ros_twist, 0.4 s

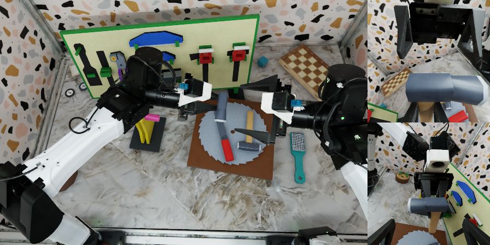R 264 -110 358, 21 96 -17, 93 -15 34, 91. L 299 -61 321, -6 -98 -20, -95 12 -30, 19. Camera -13 -21 860, 44 7 -90, 3 -100 -6

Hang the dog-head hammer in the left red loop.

right_twist: {linear: {x: -0.002, y: 0.000, z: 0.000}, angular: {x: 0.01, y: 0.01, z: 0.00}}
right_gripper: {position: 0.091}
left_twist: {linear: {x: 0.001, y: -0.001, z: -0.001}, angular: {x: -0.01, y: -0.01, z: -0.01}}
left_gripper: {position: 0.000}
